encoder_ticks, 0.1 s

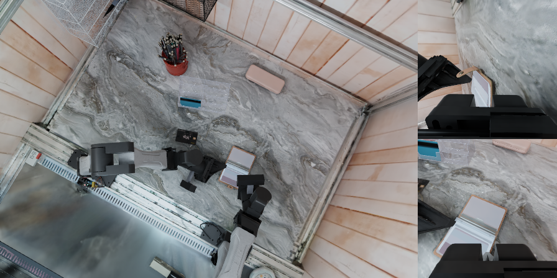R joints -1 58 18 -8 -21 -22, 237 -263 23, 63 35 -69, 49 -87 1, 0. L joints -57 122 56 34 24 104, 257 -157 20, 7 -87 -49, -5 48 -87, 3. Camera 188 -124 1182, 12 6 -99, 47 -88 0
2041,2710,2252,1961,1814,1794,0,1394,3438,2681,2438,2325,3229,3

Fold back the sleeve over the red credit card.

2042,2694,2283,1902,1815,1795,0,1391,3444,2686,2446,2327,3222,0
